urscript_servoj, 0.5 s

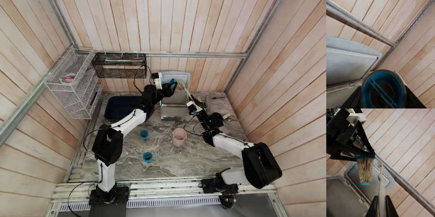R joints 17 80 36 63 -7 -43, 400 -166 322, 87 38 30, 9 -74 67, 9. L joints -33 114 93 28 15 -40, 493 -70 343, 66 -74 9, -63 -48 61, 57. Camera -92 52 865, 61 -8 -79, -9 -100 3
servoj([0.2946, 1.4042, 0.6265, 1.1042, -0.1145, -0.7466]) # right
rq_move(230) # right
servoj([-0.5833, 1.9983, 1.6151, 0.4870, 0.2604, -0.6983]) # left
rq_move(95) # left

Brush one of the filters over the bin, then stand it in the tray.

servoj([0.2921, 1.4031, 0.6275, 1.0409, -0.1652, -0.7903]) # right
rq_move(255) # right
servoj([-0.5785, 1.9960, 1.6105, 0.5310, 0.2313, -0.7702]) # left
rq_move(211) # left
